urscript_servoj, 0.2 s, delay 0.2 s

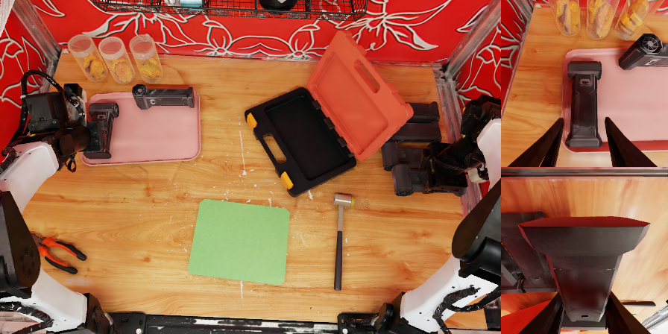R joints -22 109 85 -69 -5 69, 320 -422 76, -2 11 -99, -100 4 2, 50. L joints 10 101 63 -15 4 7, 440 370 73, 60 2 -80, 5 -100 0, 60. Camera -2 -4 852, 41 -1 -91, 0 -100 2
servoj([-0.3859, 1.9098, 1.4901, -1.2129, -0.0943, 1.2068]) # right
rq_move(122) # right
servoj([0.1813, 1.7683, 1.0967, -0.2647, 0.0750, 0.1173]) # left
rq_move(95) # left

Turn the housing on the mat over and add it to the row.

servoj([-0.3760, 1.9804, 1.4451, -1.0909, -0.0941, 1.2106]) # right
rq_move(234) # right
servoj([0.1791, 1.8914, 1.1336, -0.1713, 0.0837, 0.1180]) # left
